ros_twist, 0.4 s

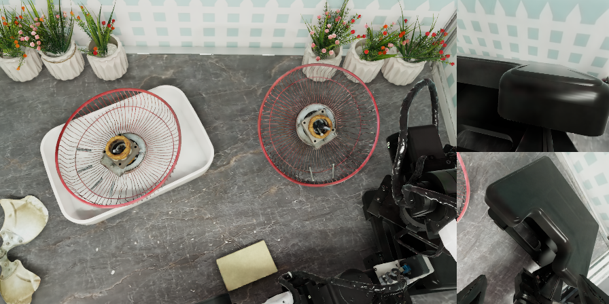R 267 -331 193, 16 -34 -93, -59 -79 18, 91. L 196 -376 91, 24 -97 -5, -97 -24 0, 0. Camera 72 1 867, 43 -3 -90, -2 -100 2

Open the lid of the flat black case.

right_twist: {linear: {x: 0.044, y: 0.024, z: -0.010}, angular: {x: -0.50, y: 0.00, z: 0.47}}
right_gripper: {position: 0.092}
left_twist: {linear: {x: 0.000, y: 0.000, z: -0.001}, angular: {x: 0.00, y: 0.00, z: 0.00}}
left_gripper: {position: 0.000}
